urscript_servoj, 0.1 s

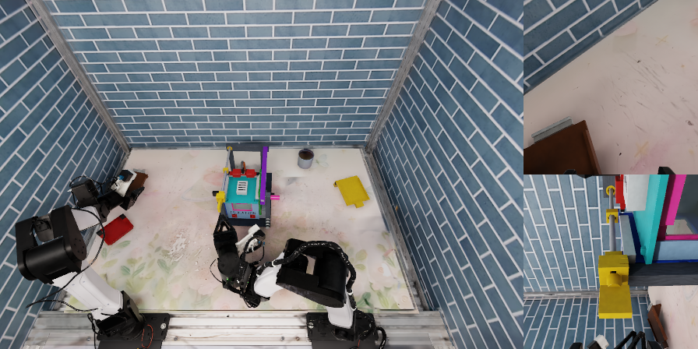R joints 74 108 41 70 59 89, 259 46 169, 97 24 1, 1 1 -100, 39. L joints 26 104 52 18 42 47, 450 405 106, 85 -32 -42, -48 -81 -35, 49. Camera -120 -86 875, 63 1 -78, 0 -100 -2
servoj([1.2833, 1.8910, 0.7111, 1.2175, 1.0280, 1.5523]) # right
rq_move(151) # right
servoj([0.4606, 1.8205, 0.9044, 0.3224, 0.7348, 0.8187]) # left
rq_move(124) # left

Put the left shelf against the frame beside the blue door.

rq_move(149) # right
servoj([0.5242, 1.8167, 0.9636, 0.1951, 0.6849, 0.7000]) # left
rq_move(121) # left
